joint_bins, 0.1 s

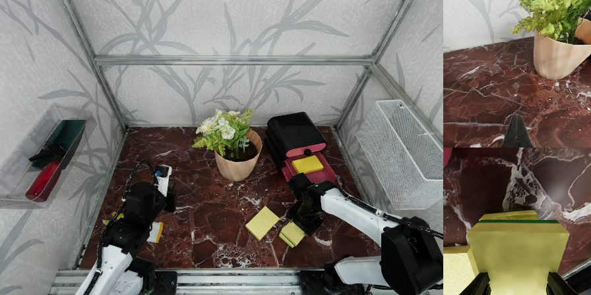R joints 23 77 43 -58 0 71, 176 -228 58, -3 -1 -100, -75 -66 3, 54. L joints -15 36 28 -17 2 0, 264 224 208, 86 -27 -43, -30 -95 1, 0. Camera -131 57 882, 64 0 -77, 0 -100 0

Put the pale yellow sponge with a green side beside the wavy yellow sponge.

128 128 126 131 128 129 136 128 128 128 128 128 128 0
